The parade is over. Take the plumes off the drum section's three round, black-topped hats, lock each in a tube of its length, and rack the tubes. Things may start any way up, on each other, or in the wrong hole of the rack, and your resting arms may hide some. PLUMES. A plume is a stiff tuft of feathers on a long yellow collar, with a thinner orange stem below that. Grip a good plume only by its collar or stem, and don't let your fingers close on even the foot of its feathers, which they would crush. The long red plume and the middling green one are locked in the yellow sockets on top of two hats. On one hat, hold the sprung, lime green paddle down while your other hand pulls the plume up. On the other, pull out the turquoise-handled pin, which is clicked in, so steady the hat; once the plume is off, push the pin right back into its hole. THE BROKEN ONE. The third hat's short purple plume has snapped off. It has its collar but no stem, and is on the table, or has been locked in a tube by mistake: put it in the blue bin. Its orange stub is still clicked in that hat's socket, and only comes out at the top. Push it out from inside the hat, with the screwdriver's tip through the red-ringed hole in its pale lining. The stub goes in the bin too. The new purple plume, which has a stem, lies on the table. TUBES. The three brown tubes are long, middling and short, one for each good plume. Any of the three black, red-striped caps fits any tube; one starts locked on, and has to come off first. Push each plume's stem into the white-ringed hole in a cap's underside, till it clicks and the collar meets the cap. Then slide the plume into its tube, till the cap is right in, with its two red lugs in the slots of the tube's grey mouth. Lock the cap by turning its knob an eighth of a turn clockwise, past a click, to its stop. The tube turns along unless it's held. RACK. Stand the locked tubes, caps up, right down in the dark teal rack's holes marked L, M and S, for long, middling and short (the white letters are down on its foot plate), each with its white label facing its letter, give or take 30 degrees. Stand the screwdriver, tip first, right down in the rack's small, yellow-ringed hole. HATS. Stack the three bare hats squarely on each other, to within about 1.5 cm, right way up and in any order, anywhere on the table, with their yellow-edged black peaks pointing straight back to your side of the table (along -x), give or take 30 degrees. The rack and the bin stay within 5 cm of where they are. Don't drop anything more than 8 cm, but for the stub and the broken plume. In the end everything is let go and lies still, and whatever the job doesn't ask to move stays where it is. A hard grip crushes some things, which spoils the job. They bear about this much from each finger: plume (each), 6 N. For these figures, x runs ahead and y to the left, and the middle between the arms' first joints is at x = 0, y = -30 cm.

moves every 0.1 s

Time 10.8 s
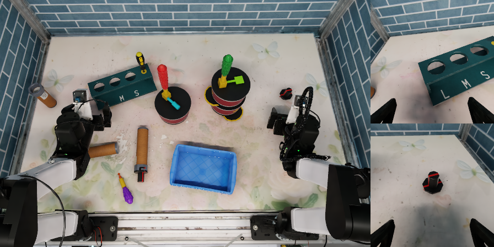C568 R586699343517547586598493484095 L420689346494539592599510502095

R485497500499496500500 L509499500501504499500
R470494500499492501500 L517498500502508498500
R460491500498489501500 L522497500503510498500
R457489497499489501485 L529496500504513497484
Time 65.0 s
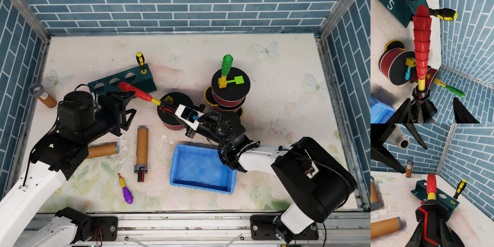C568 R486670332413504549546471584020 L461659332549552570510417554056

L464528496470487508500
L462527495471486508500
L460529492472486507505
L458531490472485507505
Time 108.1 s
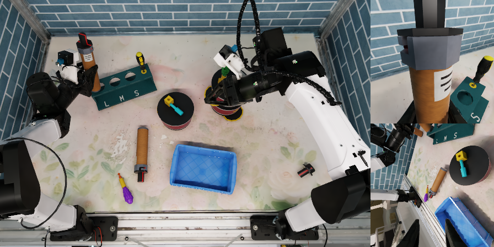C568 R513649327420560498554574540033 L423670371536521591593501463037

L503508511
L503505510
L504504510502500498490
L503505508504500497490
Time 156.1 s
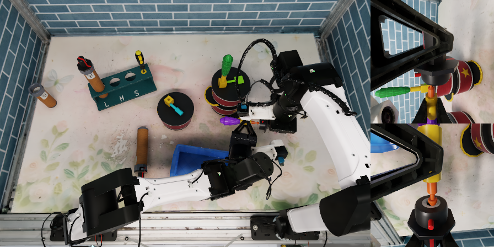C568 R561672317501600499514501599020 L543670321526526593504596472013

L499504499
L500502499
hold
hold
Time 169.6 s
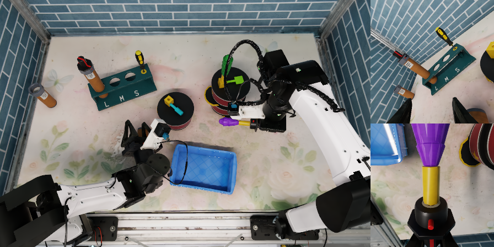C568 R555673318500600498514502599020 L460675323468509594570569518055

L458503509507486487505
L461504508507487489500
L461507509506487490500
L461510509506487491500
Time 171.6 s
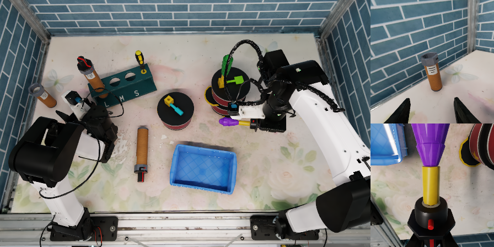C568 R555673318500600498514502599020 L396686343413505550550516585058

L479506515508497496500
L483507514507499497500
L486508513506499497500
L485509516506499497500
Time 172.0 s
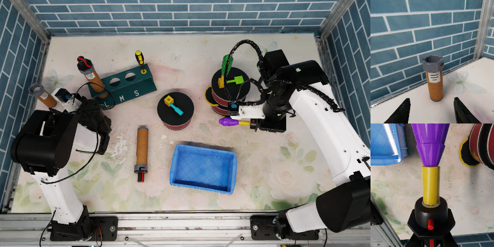C568 R555673318500600498514502599020 L389688347411504545545507589058

L485508514506499498500
L489507512504500498500
L492507510503501499500
L494505509502501499500
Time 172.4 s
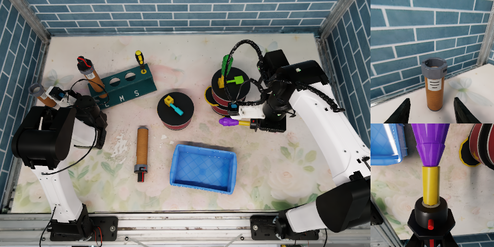C568 R555673318500600498514502599020 L384689350409503542542500591058

L496506508
L496506507
L495505507
L494505507
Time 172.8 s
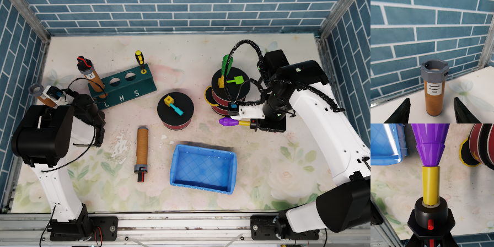C568 R555673318500600498514502599020 L382690351409503541541498591058

L497505507498503500500
L500505506498503500500
L502505505498503500500
L503506504497503500500
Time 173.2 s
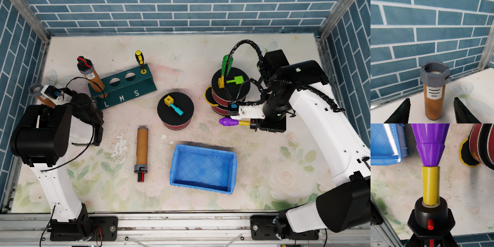C568 R555673318500600498514502599020 L381690351409503541541497591058

L503506504497503500500
L503506504497503500500
L502505503497502500500
L502504502497502501500
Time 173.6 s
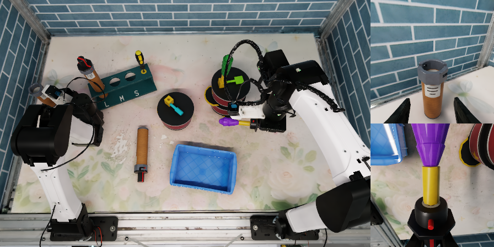C568 R555673318500600498514502599020 L381691352409503542542498591058

L501502501
hold
hold
hold
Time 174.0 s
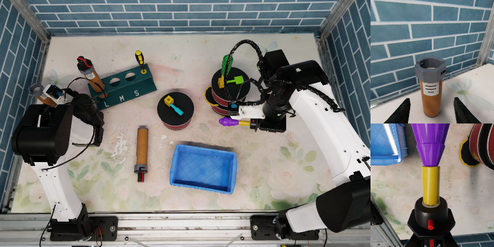C568 R555673318500600498514502599020 L381692352410504543543500590058

L500498499
hold
hold
hold
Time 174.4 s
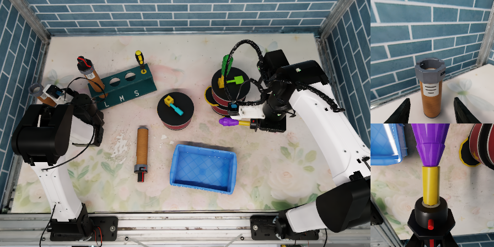C568 R555673318500600498514502599020 L381691353410503543543500590058

hold
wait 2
L493500503
L486500506501499500500
L486500506
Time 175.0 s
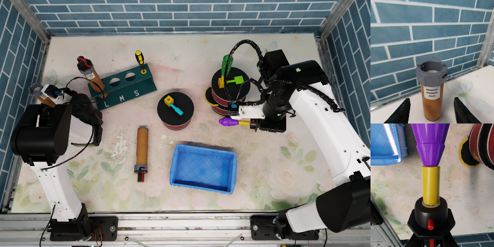C568 R555673318500600498514502599020 L379691353410503542542499591058

L485500508
L488501509
L488500509
L489501508
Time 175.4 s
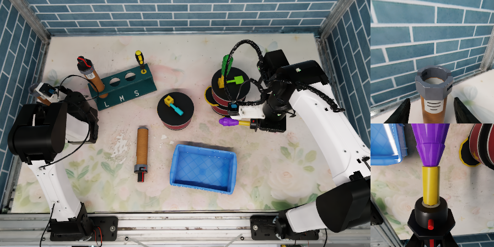C568 R555673318500600498514502599020 L375691354409502542542498591058

L490501508
L491502508
L492503508
L493503507
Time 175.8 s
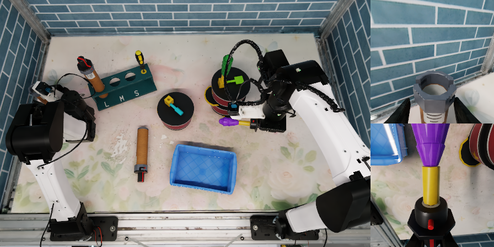C568 R555673318500600498514502599020 L373690355409502542542497591058

L494503506
L495502505
L496503505
L497503504
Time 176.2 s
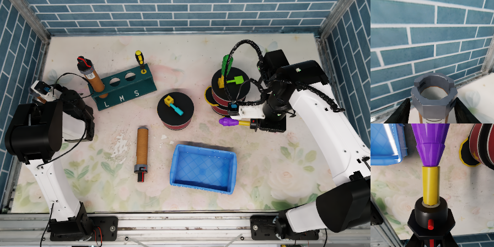C568 R555673318500600498514502599020 L372691356409502542542498591058

L497503504
L497502503
L497502503
L498502503
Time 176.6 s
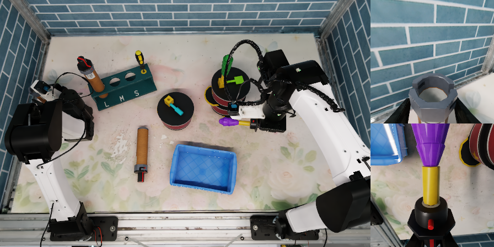C568 R555673318500600498514502599020 L371691357410503542542498591058

L500502502
L500501501
hold
hold
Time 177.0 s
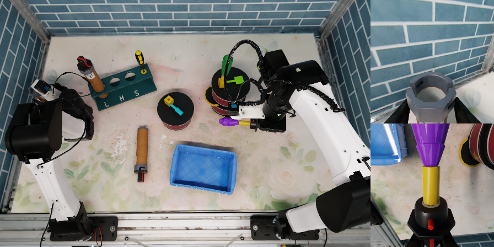C568 R555673318500600498514502599020 L371691357410503543543499590058

L500499500500500500493
L500499500500500500493
L500499500500500500486
L500499500500500500486
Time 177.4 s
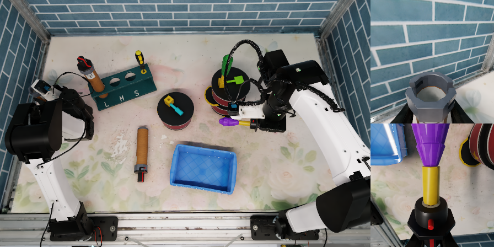C568 R555673318500600498514502599020 L371692357410503543543499590044

L500498500501500500486
L500498500501500500486
L500498500501500500486
L500498500501500500493
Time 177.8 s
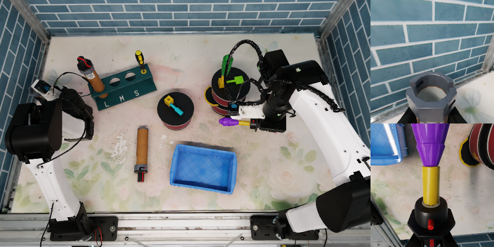C568 R555673318500600498514502599020 L371692357410503543543499590037

L500499500501500500493
L500498500501500500493
hold
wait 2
L500499500501500500524
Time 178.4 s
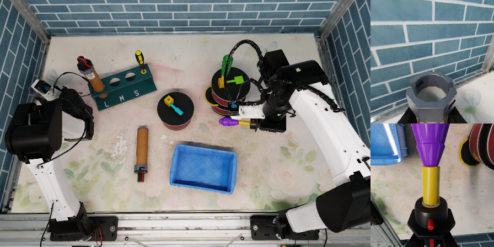C568 R555673318500600498514502599020 L371692357410503543543499590040

L500499500501500500524
L500499500501500500516
hold
hold
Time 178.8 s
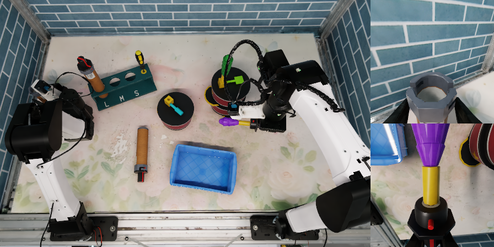C568 R555672318500600498514502599020 L371691357410503543543499590060

hold
L504497498
L508495496
L515491492
L520487488
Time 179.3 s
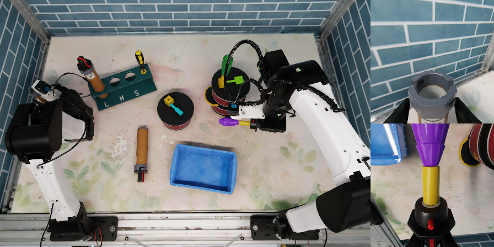C568 R555672318500600498514502599020 L372691356410503543543499590060

L530479485
L535476482
R487497505501499505490 L538477483500502499500
R473494510501498510490 L539480485501506499500
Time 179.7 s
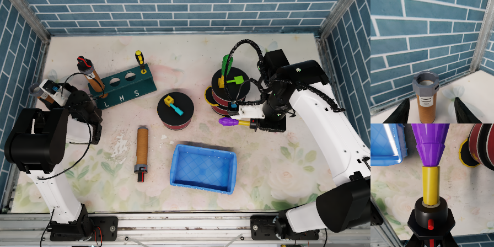C568 R554672319499600499514501599020 L384683354412502548548496588060

R462492515502498514490 L538483487501509498500
R457494516501497517490 L539485488502510498495
R455498514499496517490 L540484489504511497495
R456499513499496517490 L541484490505511497500
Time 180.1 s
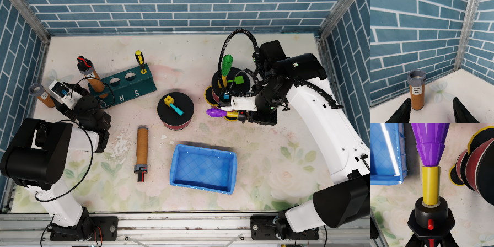C568 R543668323484599503510499599020 L397676351419501559558491581056

R455498513500495518490 L540485488506511497495
R455497513500495518490 L539485486506511497495
R455497513500495518490 L538484483507511496500
R454496513500494518490 L538482481507512496494
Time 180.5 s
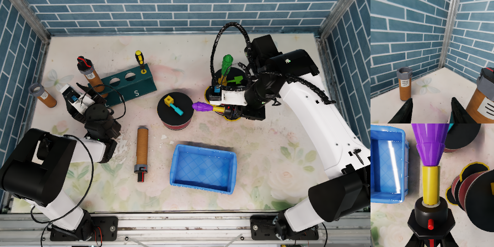C568 R532666326469595503506498600020 L411671348428499570569484571050

R453495512501494519490 L537481479508512496494
R453495512501494519490 L536483479507512496500
R452494511501494519490 L536484478506512496494
R451493511501493519490 L535484476506513497495
